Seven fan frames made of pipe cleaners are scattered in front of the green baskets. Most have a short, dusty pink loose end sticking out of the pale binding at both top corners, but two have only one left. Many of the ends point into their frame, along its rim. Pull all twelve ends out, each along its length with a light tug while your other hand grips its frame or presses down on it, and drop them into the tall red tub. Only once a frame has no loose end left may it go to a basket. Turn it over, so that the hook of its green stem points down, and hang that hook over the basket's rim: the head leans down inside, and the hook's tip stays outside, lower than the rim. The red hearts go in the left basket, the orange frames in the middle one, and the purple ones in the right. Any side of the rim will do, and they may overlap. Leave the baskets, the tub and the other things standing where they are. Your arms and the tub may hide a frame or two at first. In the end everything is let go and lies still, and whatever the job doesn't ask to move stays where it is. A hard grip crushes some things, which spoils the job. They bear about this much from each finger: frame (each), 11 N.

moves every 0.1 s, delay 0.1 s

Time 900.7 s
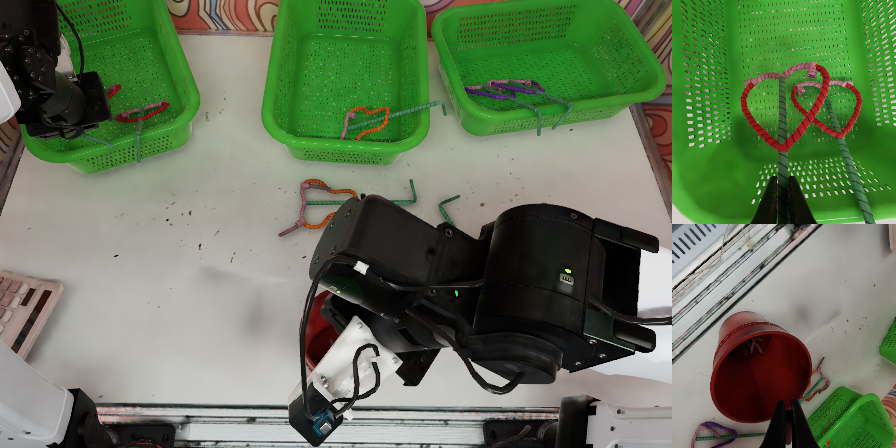C563 R505622281463592515429461559005 L413647365487587548596498529007

R502501498 L492514499500497504500
L492512499500497504500
L492513498500497504500
L493514497500497504500
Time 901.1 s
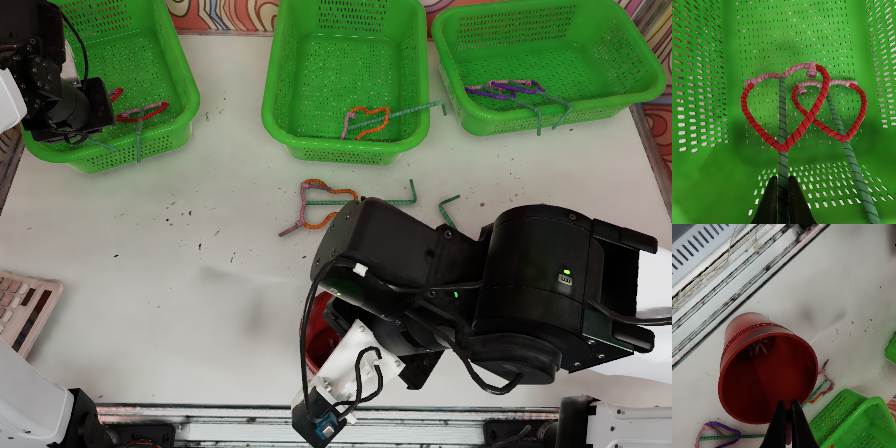C563 R506622280464592514428463559005 L413649365487587548596498529006

L493512497500497504500
L492510497500497504500
L492507497500497504500
L493506497499497504500
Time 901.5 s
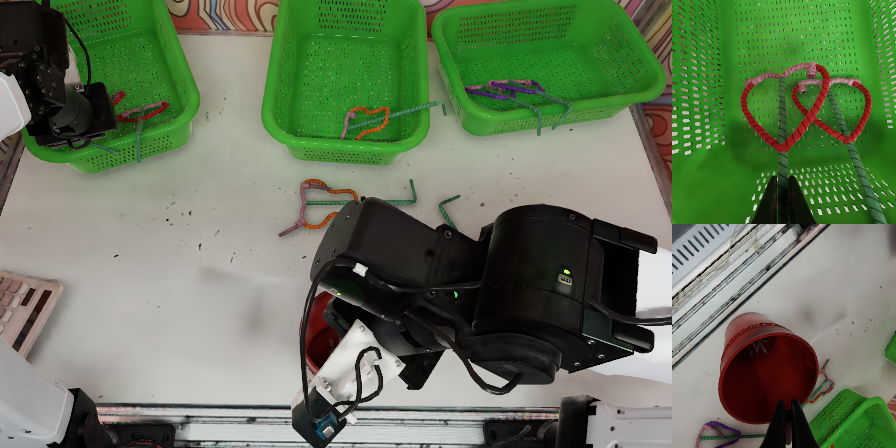C563 R506622280464592514428463559005 L413651365487586549596498529006

L493506496499497504500
L493506496499497504500
L493505496499497503500
L495503497499498502500
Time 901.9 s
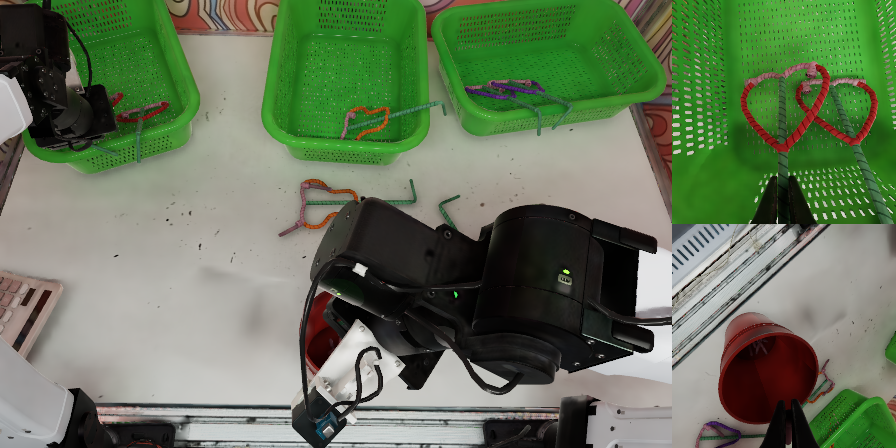C563 R506622280464592513428463559005 L412652365485586548595500530006

L497500499
hold
hold
hold
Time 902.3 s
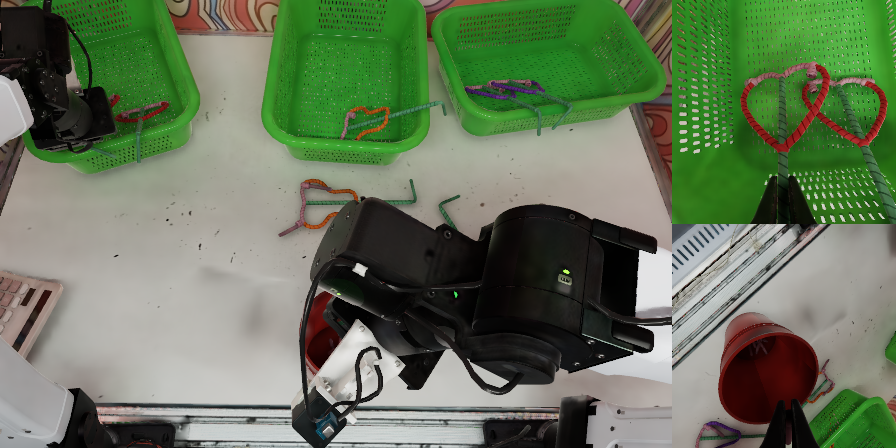C563 R506622280464592513428463559005 L411653364483586548595502531006

hold
hold
R500500501500500500526 L501500500500500500532
R499499501500500500526 L501500500500500500532
R500499501500500500515 L501500500500500500518
